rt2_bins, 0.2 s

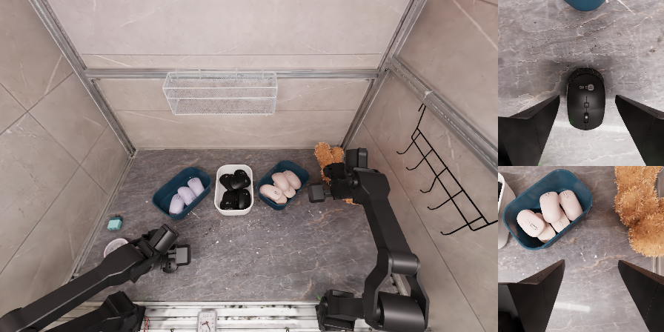R 343 -340 195, 47 5 -88, 11 -99 0, 65. L 179 223 56, 39 3 -92, 9 -100 0, 68. Camera -48 -56 803, 65 -1 -76, -1 -100 0

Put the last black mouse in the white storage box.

0 128 128 128 128 128 128 58 129 127 111 128 129 128 52
